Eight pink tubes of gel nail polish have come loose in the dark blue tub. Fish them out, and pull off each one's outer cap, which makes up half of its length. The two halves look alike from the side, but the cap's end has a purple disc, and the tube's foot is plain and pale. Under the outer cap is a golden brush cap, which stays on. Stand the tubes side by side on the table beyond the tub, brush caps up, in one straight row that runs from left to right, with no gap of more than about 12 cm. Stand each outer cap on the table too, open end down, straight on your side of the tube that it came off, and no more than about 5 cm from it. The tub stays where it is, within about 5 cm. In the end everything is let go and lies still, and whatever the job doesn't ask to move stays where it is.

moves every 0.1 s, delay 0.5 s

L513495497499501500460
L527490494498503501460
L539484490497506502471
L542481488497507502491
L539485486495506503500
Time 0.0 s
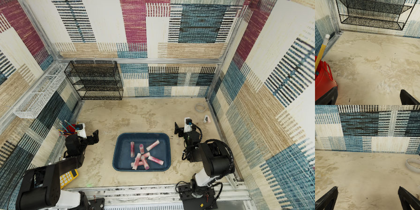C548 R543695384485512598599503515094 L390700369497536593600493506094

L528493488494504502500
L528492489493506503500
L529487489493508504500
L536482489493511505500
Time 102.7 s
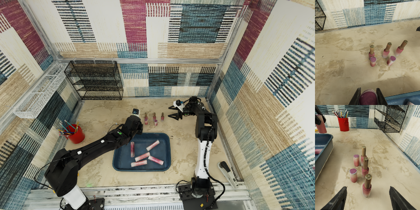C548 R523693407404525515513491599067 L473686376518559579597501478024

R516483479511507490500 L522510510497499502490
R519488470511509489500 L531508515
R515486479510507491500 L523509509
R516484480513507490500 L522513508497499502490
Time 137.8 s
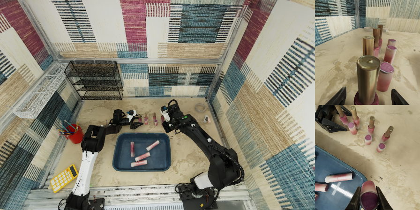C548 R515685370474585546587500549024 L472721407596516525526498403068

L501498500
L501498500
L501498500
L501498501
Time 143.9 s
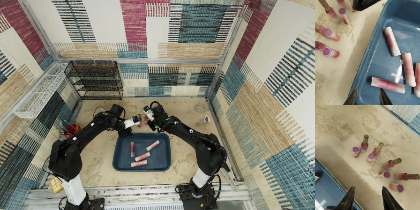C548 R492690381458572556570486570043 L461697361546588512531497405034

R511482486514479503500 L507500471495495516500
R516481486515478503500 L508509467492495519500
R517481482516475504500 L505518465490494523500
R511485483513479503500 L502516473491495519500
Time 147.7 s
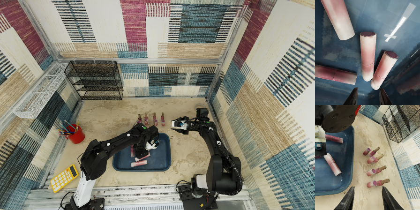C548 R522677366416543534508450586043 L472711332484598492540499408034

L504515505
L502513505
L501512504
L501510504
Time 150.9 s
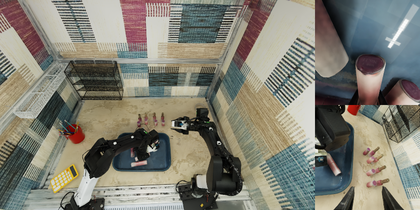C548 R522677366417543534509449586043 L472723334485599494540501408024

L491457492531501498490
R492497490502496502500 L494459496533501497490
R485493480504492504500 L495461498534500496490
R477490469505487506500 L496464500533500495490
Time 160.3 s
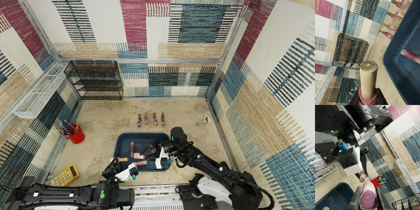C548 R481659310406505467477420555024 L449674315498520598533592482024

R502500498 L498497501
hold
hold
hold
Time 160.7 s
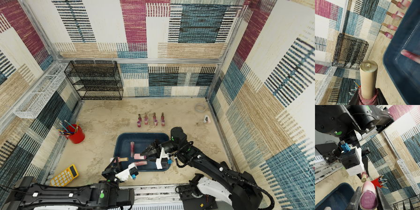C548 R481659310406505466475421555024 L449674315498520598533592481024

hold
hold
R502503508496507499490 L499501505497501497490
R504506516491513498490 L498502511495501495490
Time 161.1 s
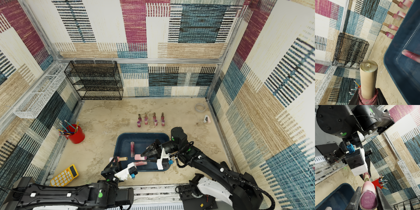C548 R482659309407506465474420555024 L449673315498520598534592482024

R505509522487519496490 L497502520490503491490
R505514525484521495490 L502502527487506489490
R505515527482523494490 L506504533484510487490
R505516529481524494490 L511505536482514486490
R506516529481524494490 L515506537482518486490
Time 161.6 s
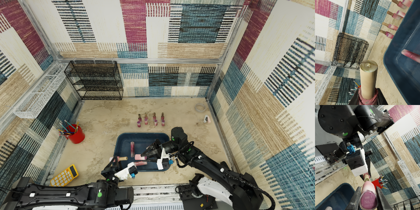C548 R482659310406505467476421557024 L447674317497523597536591480024

R506519530480525494490 L518505536482521485490
R507521530479525493490 L521501535483523483490
R507523530478525493490 L524495537485525481490
R508523530479525493490 L526493539487526479490
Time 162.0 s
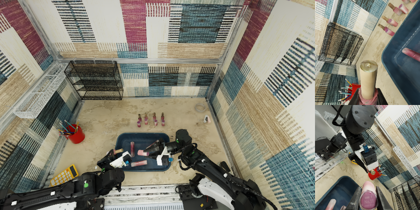C548 R485660316401505486486430570024 L441675327498537593548582468024

R508523530479525493490 L526494540488527479490
R507520523483519495490 L528491528493523483490
R507518522484519495490 L529489529494524482490
R507515522485519496490 L527489533495524481490
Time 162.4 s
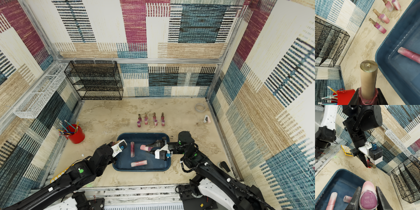C548 R486662323401509506500441581024 L437680340510557582553566448024

R506512519488517497490 L520488532496519484490
R505509519488517497490 L519492534497519484490
R505506520488518498490 L523492534497521482490
R505504518489516498490 L520491532498519484490
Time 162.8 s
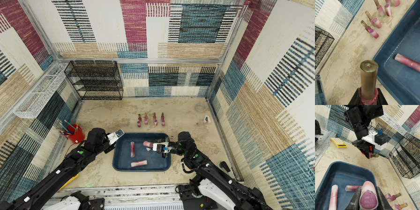C548 R489667330404517523513454588024 L439683350530566569553549431024

R505505520489517498490 L518494535498519483490
R505507521488518497490 L520495534498520482490
R504507519489517498490 L520495532499519483490
R505507519489517498490 L518499532498518482490
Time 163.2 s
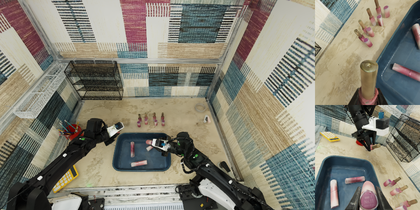C548 R491671335410525535525464590024 L441685361547567558550534420024

R506507520488518498490 L519501531497519481490
R505505519489517498490 L518499530498518482490
R506505520489518498490 L517502531498517481490
R506506520489518498490 L518504529497517479490
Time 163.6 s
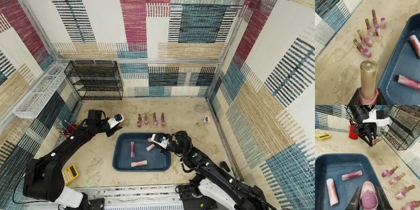C548 R492673340417532545537472588024 L443687375562562548544523413024

R506506518490517498490 L517502526498516481490
R506507518489517498490 L517507526498516480490
R506507518489518498490 L518511524497515478490
R505506517490517498490 L517510522498514479490
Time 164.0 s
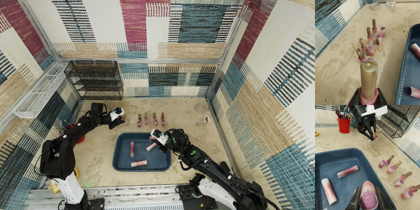C548 R494675345425540553549479585024 L445690386575555537536514408024

R505506517490517498490 L518519517497513480490
R506507517490517498490 L520523513498511481490
R506506517491517498490 L520523512499510482490
R507508519490519498490 L521528508500509485490
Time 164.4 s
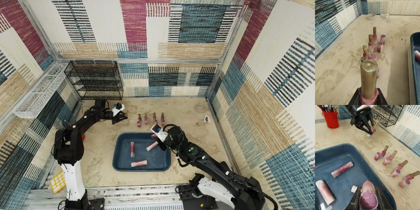C548 R496677350435548559561486578024 L449693397586543527527507404024

R508509520488520497490 L521530505501508487490
R506507517490517498490 L520520501503507489490
R508508518490519497490 L519521498503507491490
R510510519489521497490 L516525496502506493490
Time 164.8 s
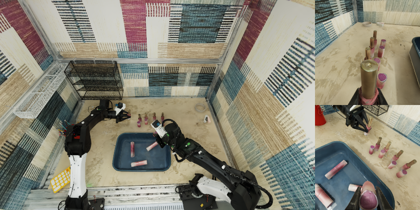C548 R497679354446557562571491570024 L452704403593531519520499402024

R508508516491517497490 L513522495500506494490
R510510517490518497490 L511524493499505495490
R512511518489520496490 L510523491499505495490
R510509516492517497490 L510517491499505496490
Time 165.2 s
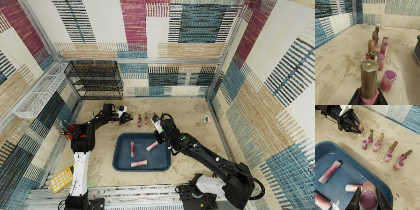C548 R499681359457565563581496559024 L455712406596524517518498402024

R510510515492517496490 L510514491499506496490
R511510513492516496490 L510511491498506496490
R509508515492516496490 L510509491498505496490
R507507511495512497490 L510509492498505497540
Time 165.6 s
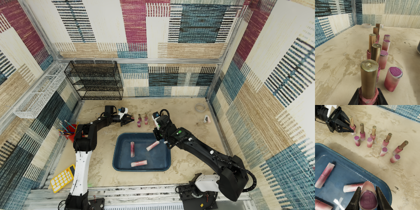C548 R500682363469573561589499546024 L456717406596522518518500402024

R507507505497508498490 L510509492498505497540
R506506502499506498490 L509509492498505497537
R504504503500505498490 L505505495499503498507
R503503504501504499490 L502499499
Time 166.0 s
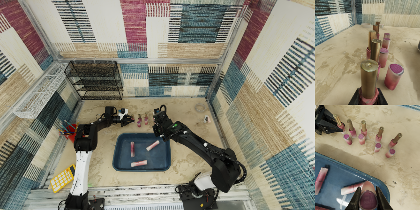C548 R501684368478579558594500535024 L456718406596521517518500402024

R503503504501504499490 L499496501
R502502504501503499490 L499497502
R501503503 L499498502
R500502503 L497496504
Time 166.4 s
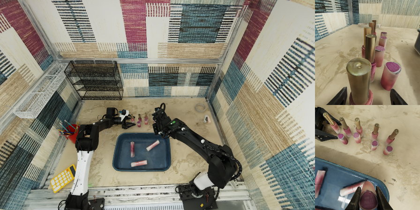C548 R502685368482581556595501530024 L459721404597519513513497401068

R499500502 L495495506
R498499501 L494494507
R498499501 L492497507
R498499501 L492501505
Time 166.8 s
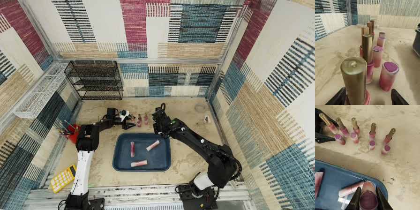C548 R503685368484581557596499528024 L459721404597519512513497401068

L492505503
L492506501
L493506500
L493506500
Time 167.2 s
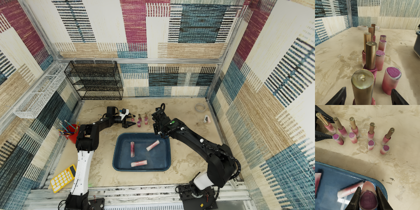C548 R503686369485581557596499527024 L459717406598518512513500401068

L494505500
L494505500
L495504500
L497502500
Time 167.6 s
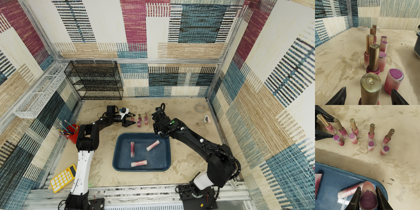C548 R503686369485580557596499527024 L459717407598518512512499401068

hold
hold
hold
R488500504 L488496498
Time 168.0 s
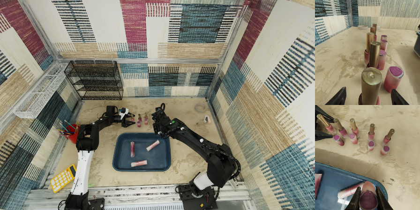C548 R503686369485581557596499527024 L457718407597518512513498401068

R475501509 L476492496
R464501514 L467482496500496502500
R459501514 L463471496500492503500
R459499515 L465462494500489504500
R473498510 L478458496502491504500
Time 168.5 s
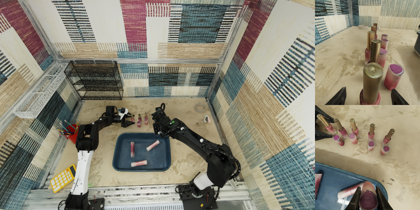C548 R503686369485581557596499527024 L457719406597519512513497401068

R474499509 L482451500504492506500
R473501509 L482452502504493507500
R464502513 L478456498501492507500
R474505507 L481465497500493506500
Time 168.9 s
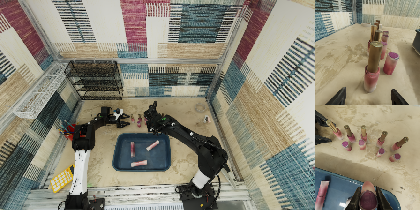C548 R489687375483581557596500528024 L445719404596521517519492402068

R476506506499501497490 L481466496500495507500
R475505507499501497490 L485467493499497508500
R466503511 L486465491499499509500
R474505506 L489466492501499507500
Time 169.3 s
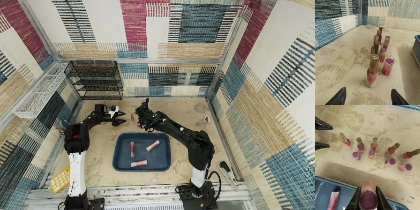C548 R478685381482579558596501528024 L440708405594524524525495403068

R478514506499501497490 L491464485500499510471
R480520508498501496490 L493465477499499513471
R474524515499502497490 L494462473498499516485
R481520509499501496490 L495465479500500513500
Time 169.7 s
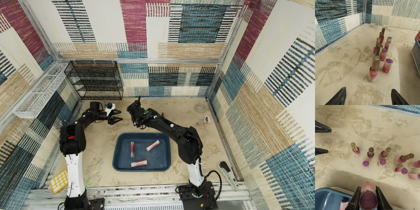C548 R467686386482579559596501528024 L434702404592530526529494404068

R489528506498501496490 L497472485501500510500
R495533506498501496490 L499482489501500507500
R494534511 L500488490500499506500
R494541514 L501486490501499506500
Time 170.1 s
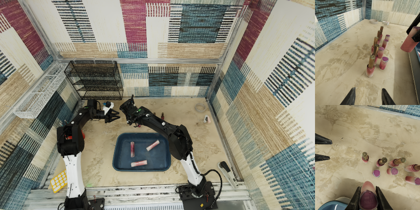C548 R458689391482578560596502528024 L432697400589538525529493405040

R496543516 L502485489502499505500
R497530512 L501484490502499505500
R501531509 L502484490502500505500
R502534506 L503485491502500505500
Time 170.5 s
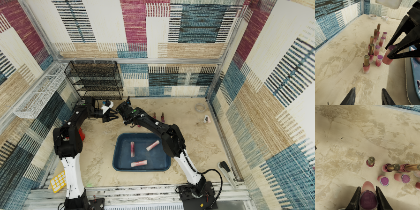C548 R454699393484580558596499528024 L431694397586544524529494405040

R502535503 L505485489502500505500
R503536501 L506484488502500505500
R504527500 L507484487502500505500
R504518500 L507484488502500505500
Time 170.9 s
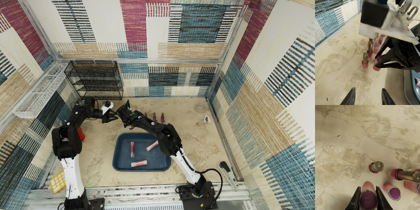C548 R452708396484579559596500527024 L431694396585547524530495405040

R504512500500499498514 L506486489501500505500
R505511500499499498513 L506486489501500505500
R507499495499498497511 L506487488501500505500
R508485492499498497500 L506486487501500505500
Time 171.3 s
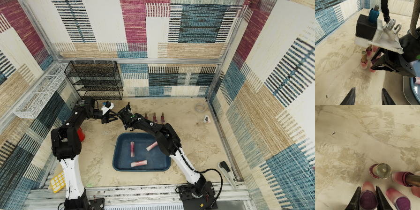C548 R452715397484579559596500526024 L431693394584549524531495405040

R508470488500498497500 L506486487501500505500
R508455485500497498500 L506486489501500505500
R509440485502497499500 L505486489501500505500
R506444488503498501500 L505487490501500504500
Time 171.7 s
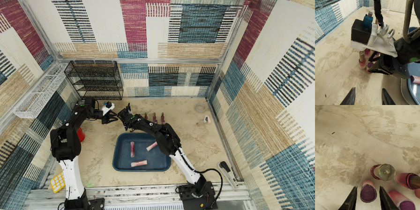C548 R452716397483579559596500527036 L431693393582552524531495405040

R509443486505494501508 L505487489501500504500
R513446483506491500508 L505487489501500504500
R519448479506489499505 L505487488500500504500
R522454481508486500500 L512489477499500509500
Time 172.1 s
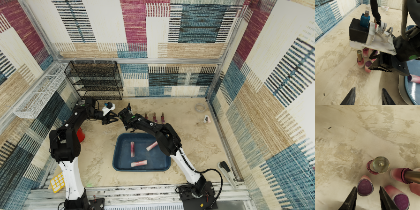C548 R454712395486581557596498527036 L432693391581554524531496405040

R523462483509484501500 L519492465497500514500
R524471486510483501500 L523493458496500516500
R523475490511482501500 L524492458497499518500
R522476493512481502500 L519496459497498519500
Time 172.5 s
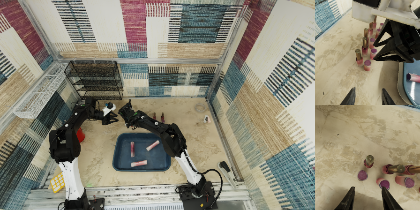C548 R458699392483578560595497532043 L432693390580556523531496405040

R520476493512481503500 L516501461496497520500
R519474493512480504500 L515502462496497520500
R519474492513480504500 L515503461496496521500
R518475491513480503500 L513502460496496520500
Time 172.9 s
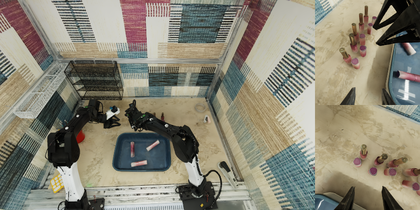C548 R467693385476575561589492545043 L439693379573566518528495404040

R519477490513480503500 L513502459496495521500
R518477489513479503500 L512502459496495521500
R518479489512480503500 L511503459496494520500
R519479488512479503500 L510503458496494520500
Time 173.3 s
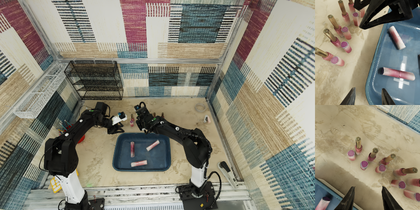C548 R476691383466571562581488558043 L446695367560579513527496404040

R518480487513478502500 L509503458496494521500
R518481485512479502500 L508502460496494520500
R519481484513477502500 L507503459496496521500
R521482482513476502500 L506503459497498521500
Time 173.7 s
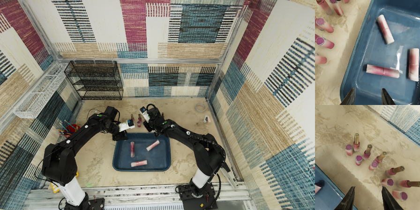C548 R486689381457565562572483568043 L454697355545589509526496404040

R518484483512478502500 L504501465498499519500
R520484480513476502500 L505503466499503520500
R523484477514473501500 L506506468499506522500
R529485475515471501500 L506516469498506525500
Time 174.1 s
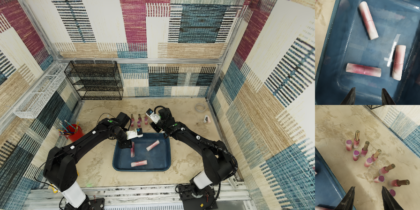C548 R494686379447560560560477576043 L461700342528596503526495404040

R528485473514470501500 L503522473498505526500
R515491472510474501500 L495517483499501521500
R509495470507475501500 L490512493501498516500
R507494472507478501500 L489505499503497512500
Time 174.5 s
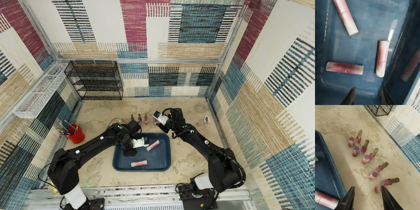C548 R504683377438554557547468582043 L466701330512599499520497402040

R508493474506480501500 L491504501503498510500
R509491478506483502500 L493505500502499509500
R503489481505485502500 L493503499502499508500
R501488483504487503500 L493499499502499506500
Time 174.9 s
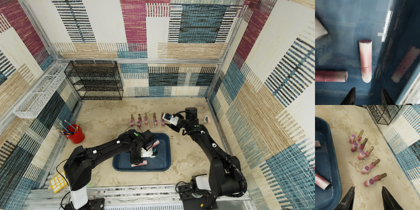C548 R515680375428548550531458585043 L469709323492599494514495401040

R500490485503488503500 L494496498503499505500
R502492486502489503500 L495495498503500504500
R503494487501490503500 L495495498503500504500
R503494486501490503500 L494495499502500504500
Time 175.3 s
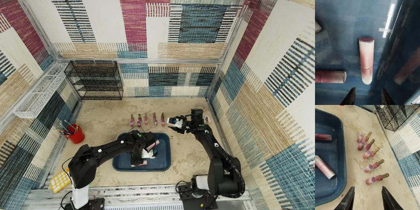C548 R520680371423547544520453586043 L468712323486599494515496401040

R501494487500492503500 L495495499502500503500
R498494488499493503500 L496496500
R496495489499494504500 L498497500
R496495490498495504500 L499497500
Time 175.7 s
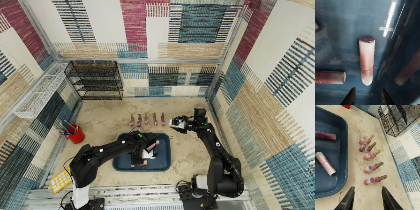C548 R522679370420546540513449585043 L468712323485599495515497401040

R496495491498496504500 L500497500
R496495492498497504500 L500497499
R497495493498498503500 L500497499
R498496496 L500497499
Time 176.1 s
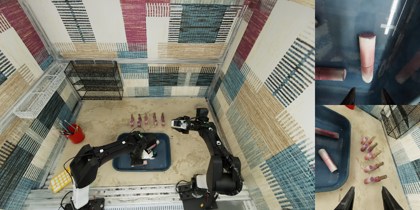C548 R523678369419545537509447584043 L467712323482598496515499401040

R499496497 L500498500
R500497499
hold
hold
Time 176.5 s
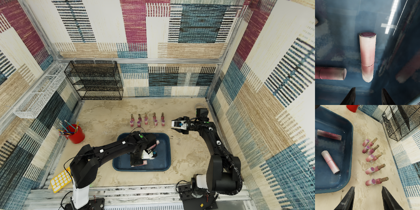C548 R522678367417544535508448585043 L466711323481598496515499401040

hold
hold
hold
hold
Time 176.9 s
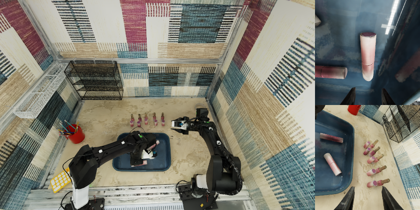C548 R522677366416543534508450586043 L467711323482598497515500401040

L501508501500499499500
L502516501
L503523502500499498500
L504525504
L505524504
L505522505
L504522504
L503522503
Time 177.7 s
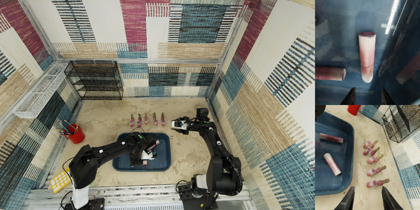C548 R522677366416543534508449586043 L466713323482598497515499401040

L502523501
L501523501
L500523501
L500522501
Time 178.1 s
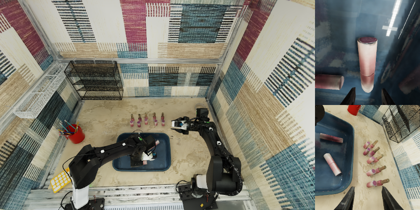C548 R522677366416543534508449586043 L467717323484599499515501401040

L500519501
L500516500
L500514500
L499514499
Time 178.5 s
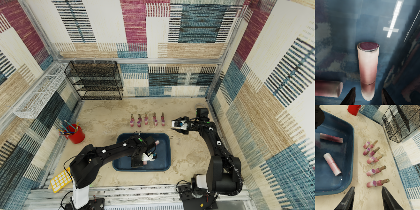C548 R522677366416543534508449586043 L467720324485599499515501401040

L499514499
L499514499
L499511499
L499507499
